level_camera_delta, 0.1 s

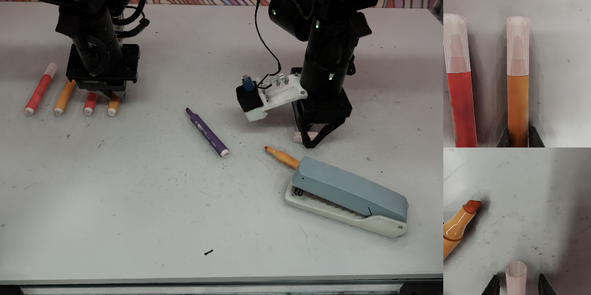R 147 398 423, 1 100 -1, -5 1 100, 35. L -169 396 512, -2 94 33, 100 1 3, 14. Camera 411, 2 71 70, 100 -3 0

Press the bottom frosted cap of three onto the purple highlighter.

R499499498499500500484 L500500500500500500486
